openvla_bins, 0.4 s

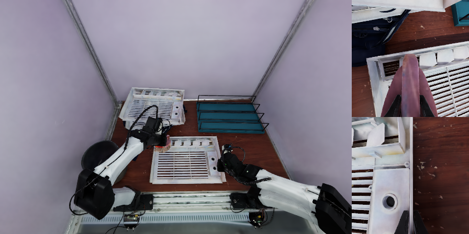R 263 265 837, -15 0 99, 98 10 14, 4. L -76 132 809, 30 19 93, 95 1 -31, 18. Camera 861, -1 -63 -78

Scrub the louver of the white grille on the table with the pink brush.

128 128 128 128 128 128 0 128 134 135 127 128 128 0
